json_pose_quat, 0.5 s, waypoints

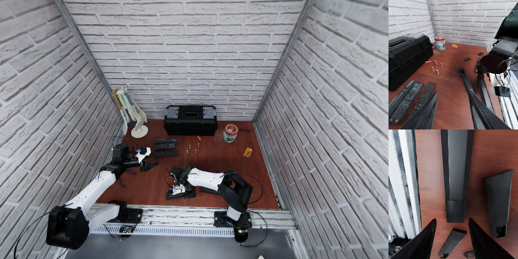R 132 -61 44, -2 0 -100, 98 20 -2, 59. L 254 132 209, 32 -89 -32, -94 -33 1, 56. Camera -112 -102 932, 63 2 -77, 3 -100 -1
{"right": {"position": [0.132, -0.061, 0.044], "rotation": [0.010, -0.633, -0.774, 0.006], "gripper": 0.059}, "left": {"position": [0.254, 0.132, 0.209], "rotation": [0.339, 0.663, -0.467, 0.476], "gripper": 0.056}}

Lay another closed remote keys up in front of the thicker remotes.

{"right": {"position": [0.136, -0.054, 0.054], "rotation": [0.016, -0.636, -0.772, -0.011], "gripper": 0.060}, "left": {"position": [0.253, 0.131, 0.208], "rotation": [0.339, 0.663, -0.466, 0.477]}}
